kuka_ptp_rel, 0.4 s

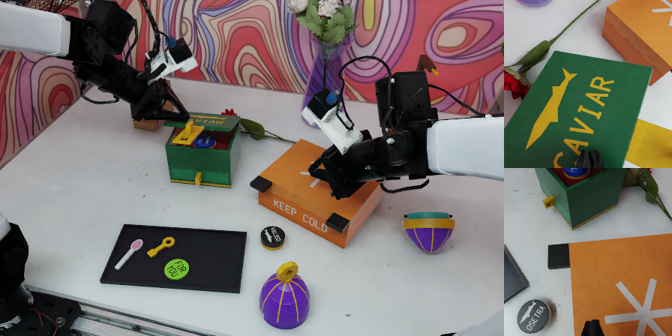R joints 23 77 42 -12 -29 -27, 292 -95 126, 38 69 -62, 88 -48 0, 0. L joints -6 89 62 -30 38 42, 363 165 145, 36 -65 -67, -86 -52 3, 0. Camera -243 -130 566, 74 20 -64, 26 -97 0

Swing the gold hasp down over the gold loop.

L: PTP_REL {A1 -1.94, A2 0.14, A3 -3.97, A4 2.89, A5 -2.43, A6 -1.32}
